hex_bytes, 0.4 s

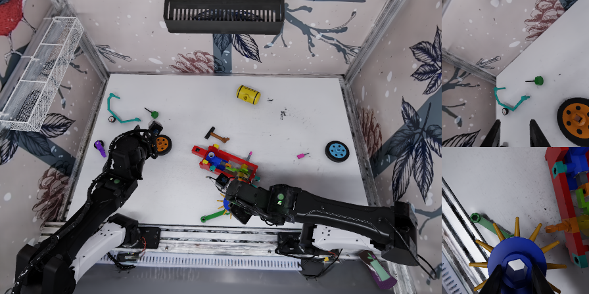R 35 779 200, -39 88 27, 61 3 79, 30. L -276 716 429, -9 31 95, 69 70 -17, 28. Camera 908, -1 89 45, 100 1 0

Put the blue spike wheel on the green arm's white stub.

7BD79F8697F28057FCFFF800800800800800800B2B
